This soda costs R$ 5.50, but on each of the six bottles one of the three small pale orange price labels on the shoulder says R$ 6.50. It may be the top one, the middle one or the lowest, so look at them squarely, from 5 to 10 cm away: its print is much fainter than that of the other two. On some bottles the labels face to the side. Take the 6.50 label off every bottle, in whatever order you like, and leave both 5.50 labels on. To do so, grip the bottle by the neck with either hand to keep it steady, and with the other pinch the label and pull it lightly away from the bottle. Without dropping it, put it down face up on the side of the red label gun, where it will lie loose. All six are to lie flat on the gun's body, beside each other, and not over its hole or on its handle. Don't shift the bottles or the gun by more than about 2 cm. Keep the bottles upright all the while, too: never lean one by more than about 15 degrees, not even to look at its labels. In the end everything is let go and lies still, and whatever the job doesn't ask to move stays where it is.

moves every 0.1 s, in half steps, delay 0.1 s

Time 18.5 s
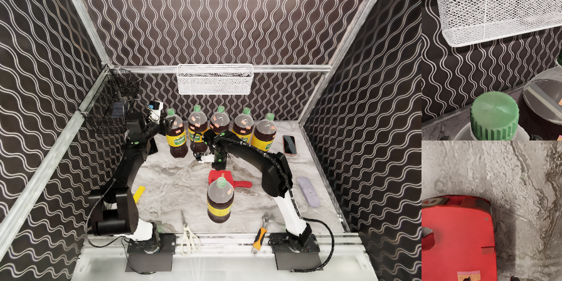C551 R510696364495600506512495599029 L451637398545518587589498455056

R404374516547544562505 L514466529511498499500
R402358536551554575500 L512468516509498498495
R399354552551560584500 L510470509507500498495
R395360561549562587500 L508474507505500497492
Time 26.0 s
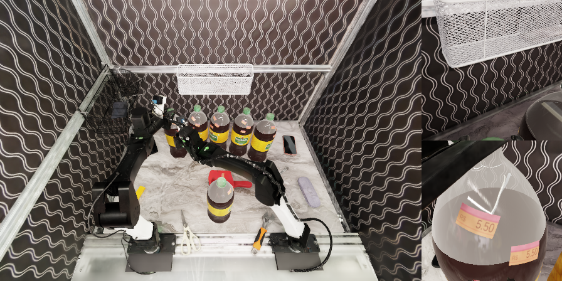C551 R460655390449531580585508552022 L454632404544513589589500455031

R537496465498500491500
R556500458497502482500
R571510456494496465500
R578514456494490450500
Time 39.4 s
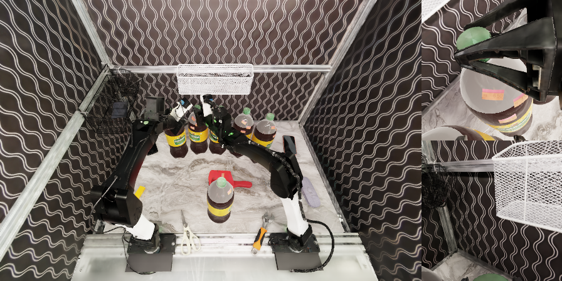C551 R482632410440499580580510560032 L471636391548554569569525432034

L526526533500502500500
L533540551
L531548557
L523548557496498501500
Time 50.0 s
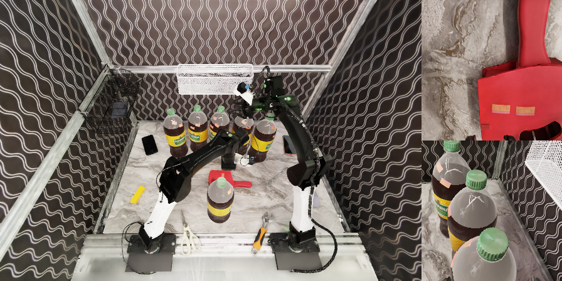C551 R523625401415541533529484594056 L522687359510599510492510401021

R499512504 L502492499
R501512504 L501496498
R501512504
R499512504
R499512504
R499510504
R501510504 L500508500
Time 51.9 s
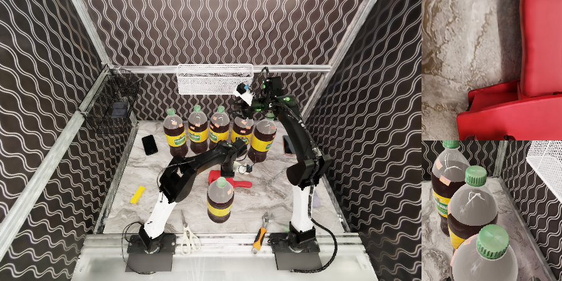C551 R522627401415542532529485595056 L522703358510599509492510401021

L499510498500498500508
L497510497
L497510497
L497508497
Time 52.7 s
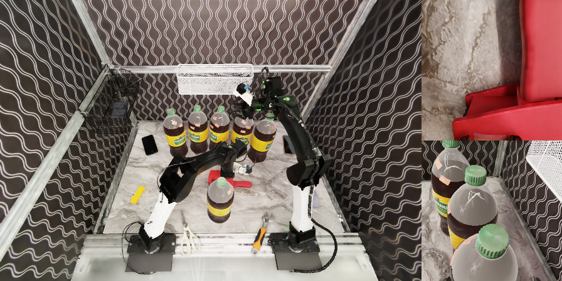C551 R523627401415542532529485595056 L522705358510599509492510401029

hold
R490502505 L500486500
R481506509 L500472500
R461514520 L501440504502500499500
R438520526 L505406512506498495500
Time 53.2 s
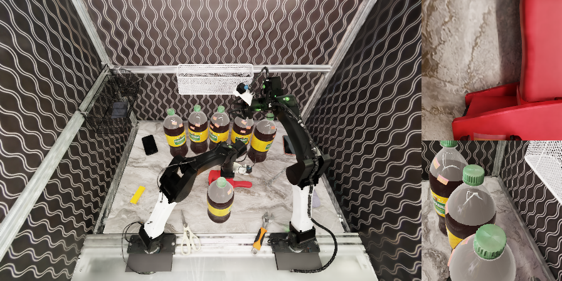C551 R522628402415542533529485594056 L522704357510599509493510401029

R430522525 L502364530517486484500
R434524525 L490338541528476475500
R457520519 L471336556543460460505
R472510517503506503500 L463338575555450447505
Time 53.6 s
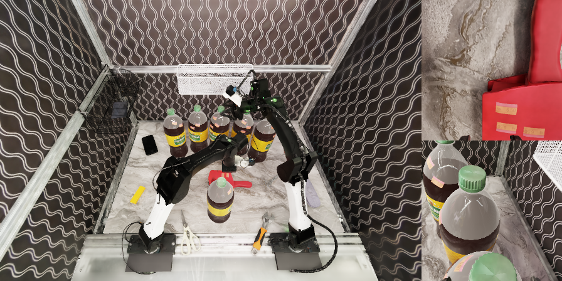C551 R512633405415543531527486595056 L523689360516597518499518402030

R481502513505506504500 L451354583560442436500
R485502508505504504500 L453362588562440431500
R489480501507502504495 L452364580564442423500
R496478501507502504495 L449352573567442420500
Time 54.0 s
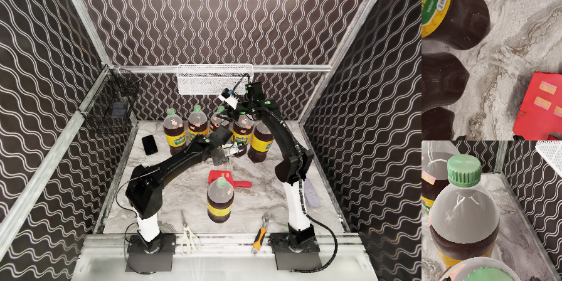C551 R509638407416544531529487595056 L514672366529585543527536411034

R499474502507502504492 L447350561567448420500
R500472500507502504493 L446346557565452421500
R500474500507502504492 L459366563558460430500
R501474502507504504492 L468388568549468439500
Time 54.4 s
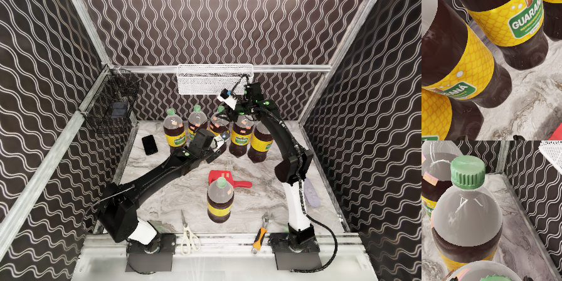C551 R508638407416544531528487595045 L503657372539556574564541435034

R501476502507504504492 L488418563538478457500
R501476502508502502492 L499440554527486471500
R501478502510500501492 L503454538520492481500
R501478502510500501492 L502470530514496487500
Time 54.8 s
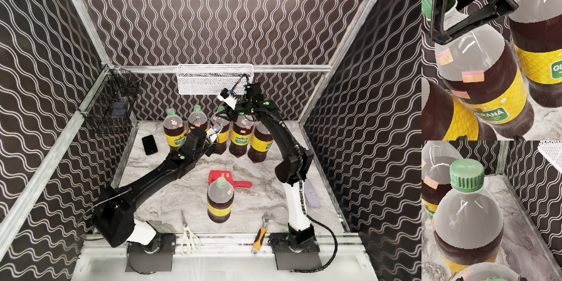C551 R508638407415544531530491595038 L502649379539537584577536448034

R501480502513498500492 L497474524510496493500
R501480502513498500495 L496476520509496492500
R501480502513498500495 L497478518508496494500
R501480502513498500506 L497480518508496494500
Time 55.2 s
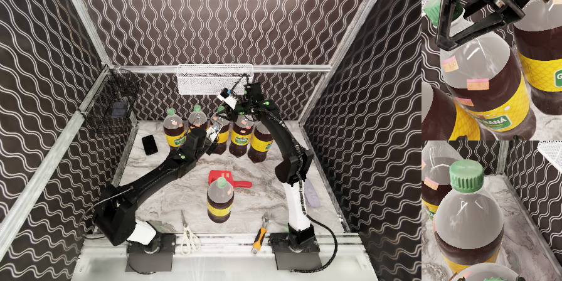C551 R508638407415544531530491595036 L502648380539535585578536449034

R501482502513498500500 L497482516507498496500
R499482504512498501500 L499484510505498497500
R501482504512498501500 L500486506
R499482504510500501500 L501486502
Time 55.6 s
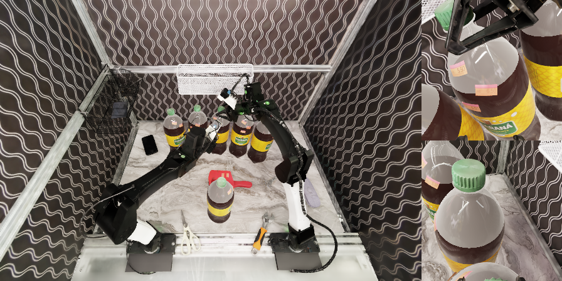C551 R508638406416544531529490595036 L501647382539533586580535451034

R499482504510500503500 L502490501
R501484504510500503500 L502494501
R501484504508500502500
R499484504508500502500
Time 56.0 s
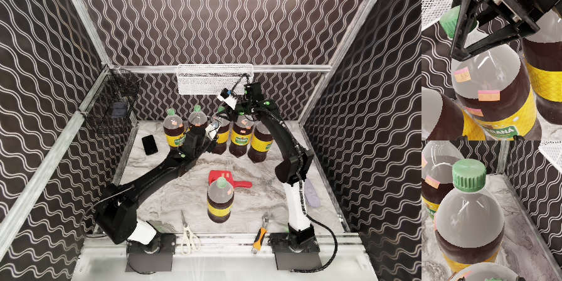C551 R508638406416544531529489595036 L501645382539531587580535451034

R499484504508500502500
R499484504508500502500
R499486504508500502500
R499486504508500502500
R499486504506500502500
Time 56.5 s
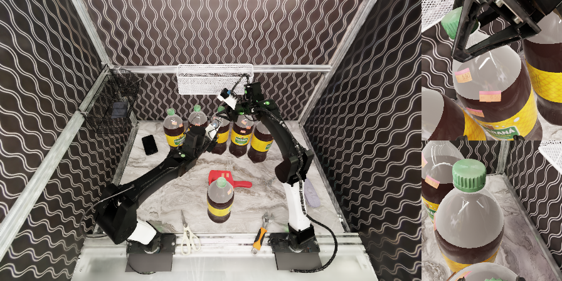C551 R508638406415544531529489595036 L501645383539531587580535452034

R499486502
R500488500
R500488500
R501492498
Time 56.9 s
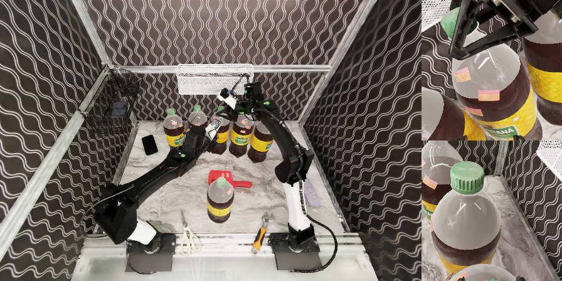C551 R508637407415543532528486595036 L501645383539531587580535452034

R501494498
R501518488480502503506
R500520485476500503500
R500520485476500503500
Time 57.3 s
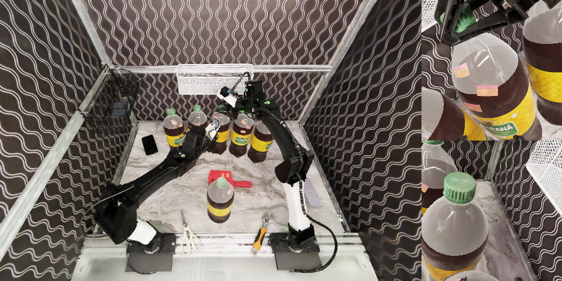C551 R508634409416540536528475593033 L501645383539531587580535452034

R500520485476500503500 L505504512
R500520485479500502500 L509506526
R500518485480500503500 L517510549
R500520487483498501500 L523514563
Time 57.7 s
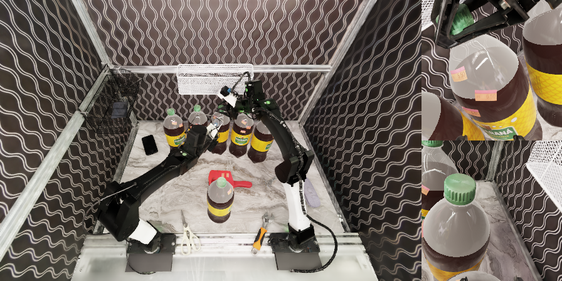C551 R508634409416540536530479593033 L503646385538532587580535452034

R501518490488500499500 L519510562
R502518494492500498500 L519504549
R502518499495500496500 L515496534506502495500
R502516499 L513488527506502495500
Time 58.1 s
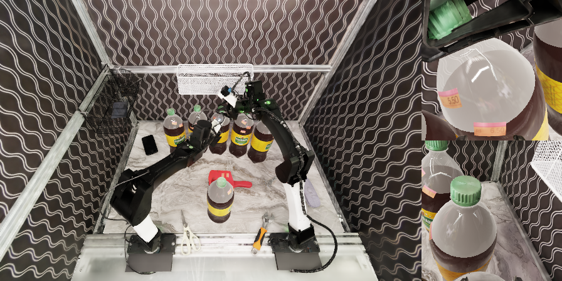C551 R507634407415540534529484594032 L505651394536535586580535452034

R502516501 L508486517506502495500
R502516501 L505488510506502495500
R499516498 L503490505505502497500
R499516498 L503492505505502497500
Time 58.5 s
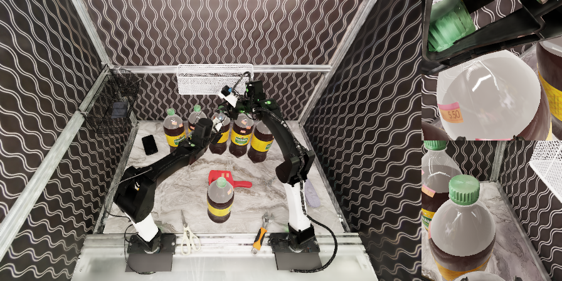C551 R508634408415540534530484594032 L507650396537534587581535452034

R499516498 L503492505505502497500
R499514498 L503492505505502497500
R499514498 L503492505
R499514498 L501494504
R496514499 L499496504
R498514501 L497500503
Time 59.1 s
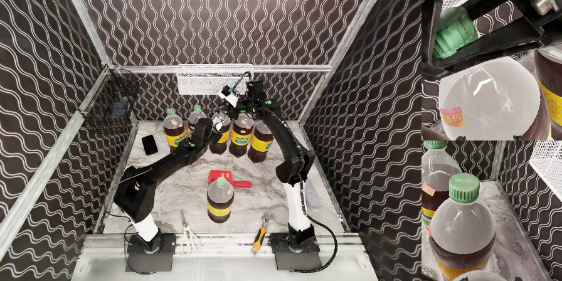C551 R508634407415541534530484594032 L507649396538532587580535452034

R498514501 L497502503
R498514501 L495502503
R498514501 L495502503
R498512501 L495504503
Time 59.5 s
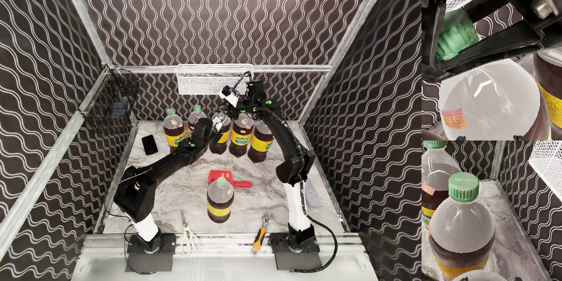C551 R509634408415541534530484594032 L508649396539531587580535451034

R498512501 L496504501
R498512501 L496502501
R498512501 L496502501
R498512501 L496504501
R498512501 L498504501
R498512501 L498502501
R498512501 L498504501
R498510501 L498504501
R498510501 L498504501
R498510501 L498502501
R498510501 L498502501
R499510502 L498504501
R499510502
R500510500
R500510500
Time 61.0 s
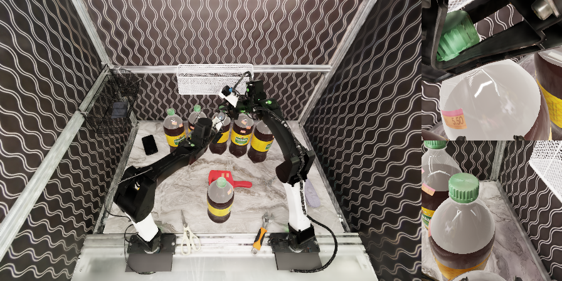C551 R509634408415540534530484594032 L508649396539531587580535452034

R500510500
R500510500 L499502502500500500495
R500510500 L499502502500500500495
R500508500 L499502502500500500492
R500508500 L499504502498500499492
R501508498 L500504500498500501492
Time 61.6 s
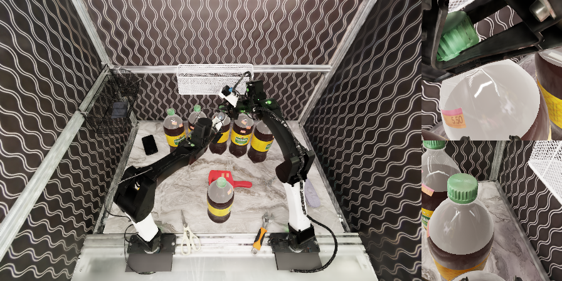C551 R508634408415540534530483594032 L507648397539531587580535452027

R501508498 L500504500498500501492
R501508498 L500504500498500501492
R501506496 L502504501498500501492
R501508496 L502504501498500501495
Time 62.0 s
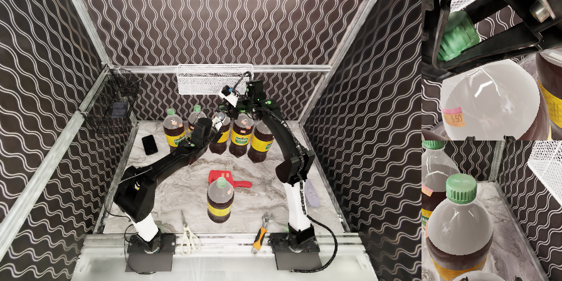C551 R508634408415540534530483594032 L507648397538531587580535452021

R501506496 L500504500498500501495
R501506496 L500504500498500499506
R501506498
R501506498
R501506498496500499506
R501506498
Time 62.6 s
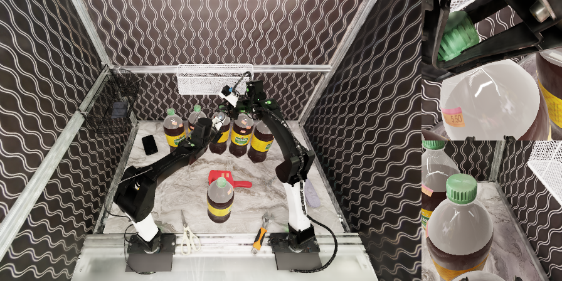C551 R508634408415540534530483594032 L507648397538531587580535452021

R501506498
R501506498
R501506498 L498502493
R501506498 L496500486
R501506498 L492496477
R501506498 L486494469
R501506498 L484494441494504507500
R504506501 L483496416490508512500
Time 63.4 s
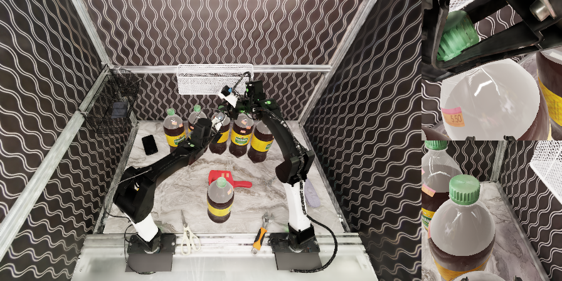C551 R507634407414540533529483594032 L507649396538531587581535452021

R509506505 L508526402475518530500
R507506506 L536556398462530545500
R507506506 L563580398450544556500
R505506506 L572594396442552562500
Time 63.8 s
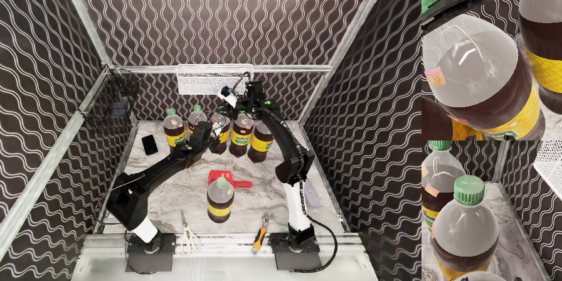C551 R507634407414540532528483595032 L505653387535546582573541445021

R503504503498504499525 L562610383434558568500
R503504503498504499525 L549620362429562573500
R503500505500504500514 L528610339424564574500
R496460513517502507500 L514592325423566571500
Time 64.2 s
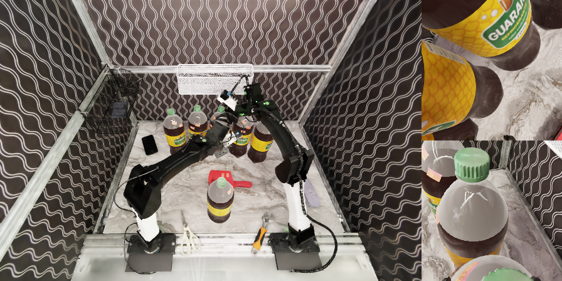C551 R508640406417546529529491595056 L515668376531576556544541420021

R495454509519500508500 L495570324427562564500
R495454509519500508500 L480556325428558560500
R496456507519498508500 L471548342435548550500
R496456507519498508500 L468542359442540541500
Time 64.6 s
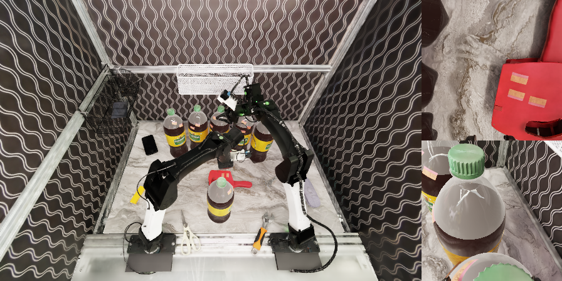C551 R509640406417547530530491595056 L518680359514596524509523403021

R496458507519498508500 L472534390457528527500
R496462505515498506500 L481522417468520516500
R498470501512498503500 L491506437479512506500
R499478498508498502500 L495502444482510505500
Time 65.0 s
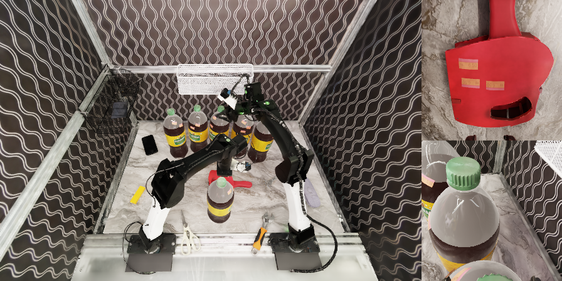C551 R508637407416543533530487594056 L515686350502600508496509400021

R499494498 L497500447482508503500
R499506498 L498498449482508503500
R499506496 L498498449485508502500
R501508496 L498498449485506502500
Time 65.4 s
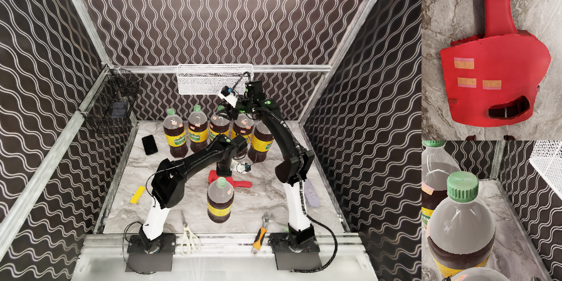C551 R508634408415541534530484594056 L514686349501600507495507400021

R501508496 L498498456487506500500
R501506496 L496492470492504500500
L496488486
R501498496 L497486497
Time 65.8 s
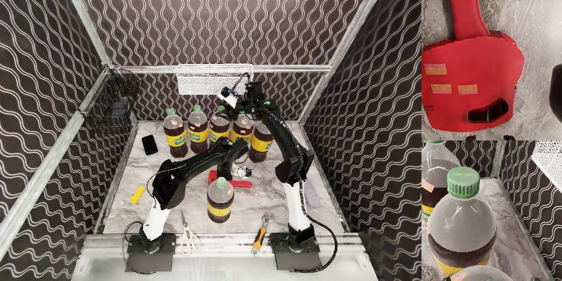C551 R508636408416542533530485594056 L515688343500600500492500400021

R501498496 L498486499
L499486502
R501496498 L499490504
R501496498 L501496504
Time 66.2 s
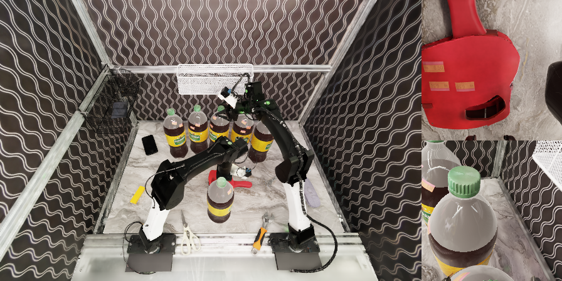C551 R508636408415542533529485594056 L514686342501600500492500400021

R501496498
R501494498
R501494498
R501494498
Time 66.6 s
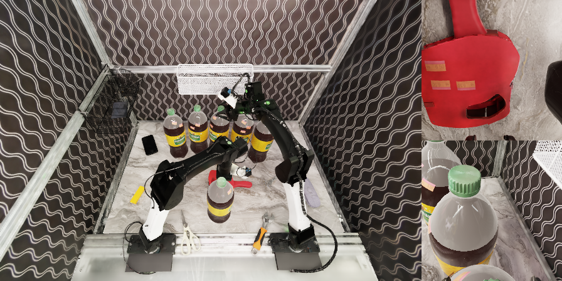C551 R508636408416542533529485594056 L514686342501600501492501400021

R500494500
R500494500
R507484496 L501512502
R514474494 L502524501
R533462487 L504552499
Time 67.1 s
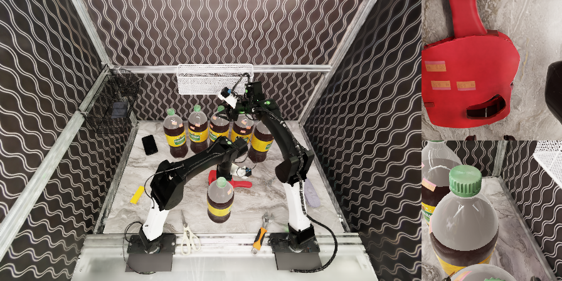C551 R508636407416542533529486594056 L514686343501600501492501400021

R549460481 L504572499
R564460479496502499495 L510574503
R570452475496504499495 L515568506503498497500
R565440469489522501492 L520552510504498495500
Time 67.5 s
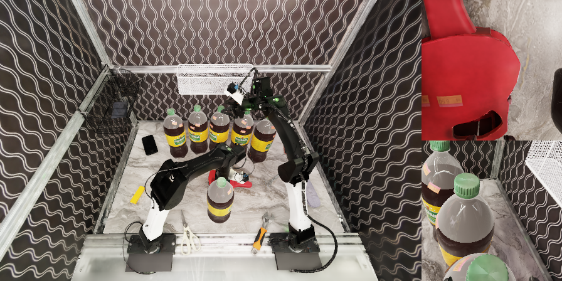C551 R515628405416541534531484594053 L513696341499600499492499400021

R561442462477538501492 L519546508
R555466462470554504492 L513544504
R550486471469562507492 L508544500
R549520477469568512492 L507538498
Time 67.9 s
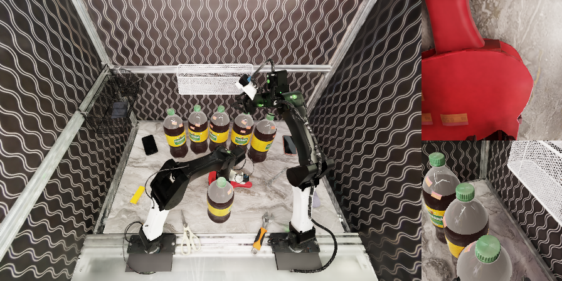C551 R526617398422543544545492589041 L514700342502600501492501400021

R544524486478570517494 L505534497
R550534486484572520500 L505528497497500503514
R557532483491574524500 L504526495497500503508
R566538475495574530500 L502526494
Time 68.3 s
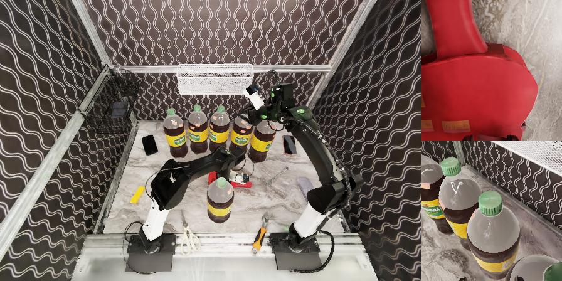C551 R532623389434549556567506574034 L515701343503600502492502400025

R571542471499574533500 L502528494496500505500
R572552473504572537500 L500524494
R571558479505570539500 L499516496
R555558504508562536500 L498504499
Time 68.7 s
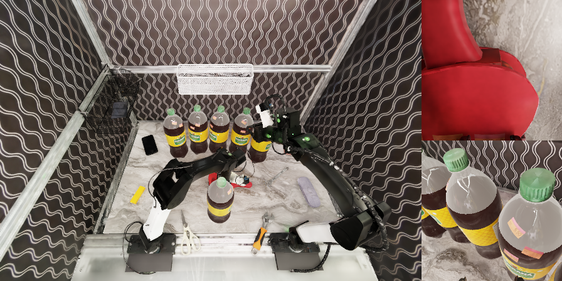C551 R544636377451547573587520545034 L515704342501600500491500400029

R541550524509552532500
R521526544512538524500
R509512546512526516500
R503496538512518510500
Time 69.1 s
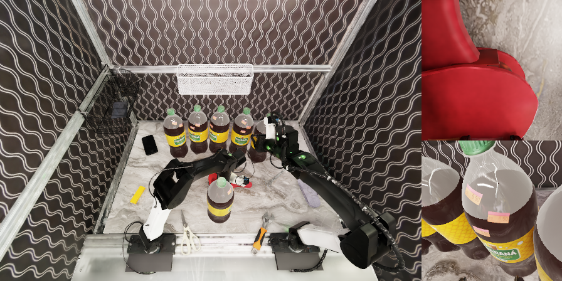C551 R549645376463542583592530526034 L515705342500600500492500400029

R500502529508512507500
R500510521503510503500
R501514517502508501500
R500518515500508500500
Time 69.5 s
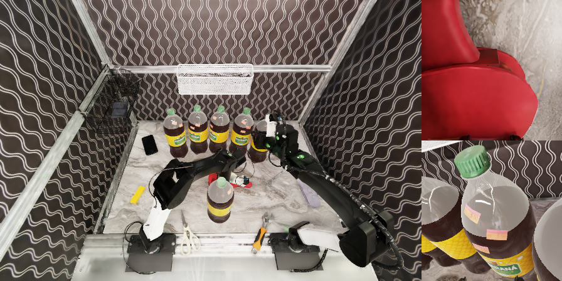C551 R549643378464538585592532524034 L515705342500600500492500400029

R500518515500506500500
R500516513
R502512509
R501502504
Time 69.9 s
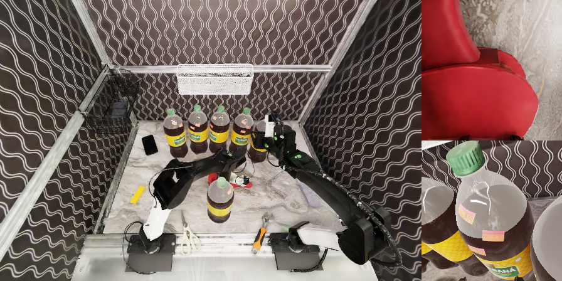C551 R549645380466538586592532522034 L515705342500600500492500400029

hold
hold
hold
hold
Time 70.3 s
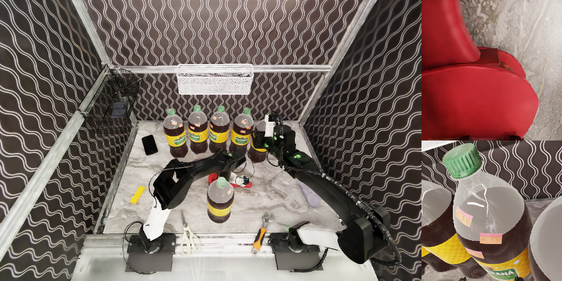C551 R550645380467537587592532521034 L515705342500600500492500400029

hold
L502486501
L501474502
L496456520499492502500
L489444532499486504500
L480426555501470498500
L466422567502458494500
